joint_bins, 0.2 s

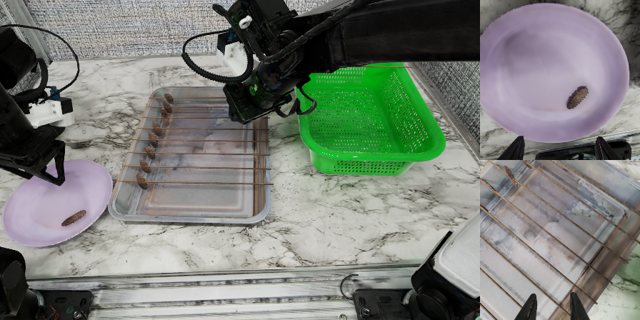R joints 41 91 67 -30 -1 6, 313 -30 142, 44 38 -81, 59 -81 -7, 26. L joints 1 75 56 -73 -1 15, 195 309 108, -3 0 -100, -26 -97 1, 58. Camera -124 -39 500, 66 2 -75, 0 -100 -2

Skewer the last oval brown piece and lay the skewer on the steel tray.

118 128 132 121 135 146 73 126 127 125 130 128 108 160
